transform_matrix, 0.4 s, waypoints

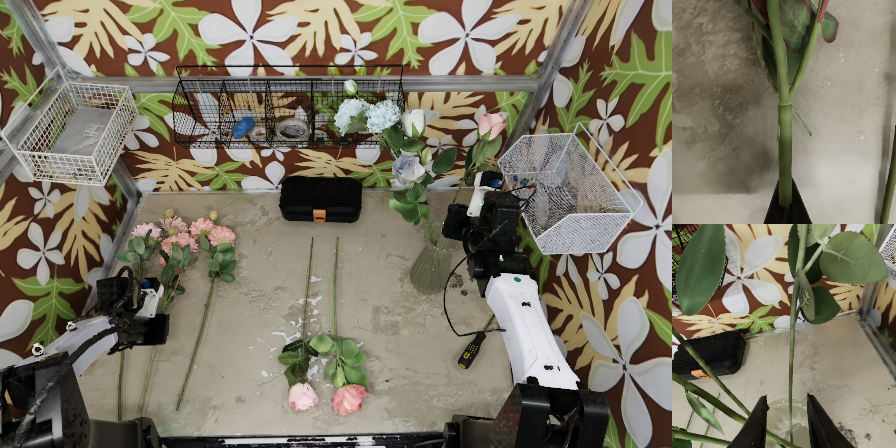R 428 -332 277, 90 2 -44, -10 -97 -24, 30. L 272 357 30, 37 -5 -93, -2 -100 4, 2. Camera -97 -56 899, 62 -1 -78, -2 -100 0
right matrix: 0.429 -0.097 0.898 0.428 -0.256 -0.966 0.018 -0.332 0.866 -0.238 -0.439 0.277; gripper: 0.030
left matrix: 0.929 -0.020 0.371 0.272 -0.002 -0.999 -0.048 0.357 0.371 0.044 -0.928 0.030; gripper: 0.002

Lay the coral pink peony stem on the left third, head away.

right matrix: 0.418 -0.105 0.902 0.431 -0.259 -0.966 0.008 -0.335 0.870 -0.237 -0.431 0.280
left matrix: 0.934 -0.018 0.358 0.272 0.000 -0.999 -0.052 0.358 0.358 0.049 -0.932 0.025; gripper: 0.001
